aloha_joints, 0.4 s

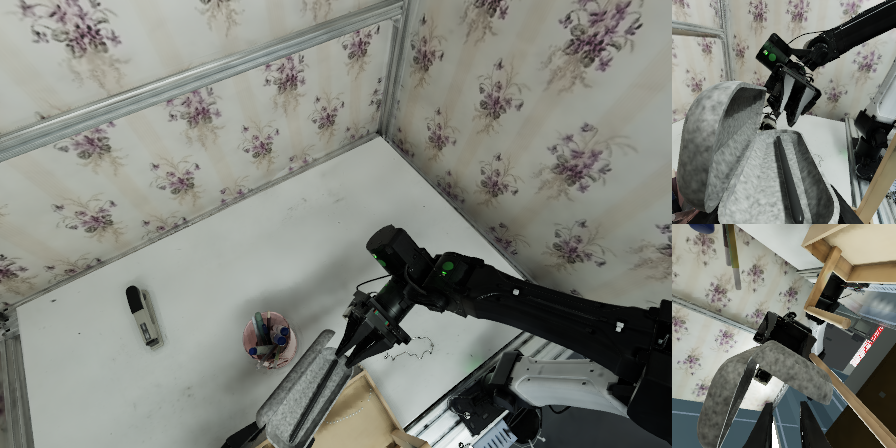R joints 21 80 50 -24 -78 98, 207 -55 226, -22 96 -17, -83 -27 -49, 20. L joints -32 43 11 33 40 -3, 170 69 223, 31 -95 1, -95 -31 4, 65. Camera 151 1 757, 44 -28 -86, -54 -84 0
[-0.558, 0.758, 0.189, 0.580, 0.693, -0.060, 0.68, 0.372, 1.404, 0.881, -0.427, -1.361, 1.706, 0.21]

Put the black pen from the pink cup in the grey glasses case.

[-0.558, 0.758, 0.189, 0.580, 0.693, -0.060, 0.26, 0.346, 1.420, 0.911, -0.499, -1.353, 1.629, 0.22]
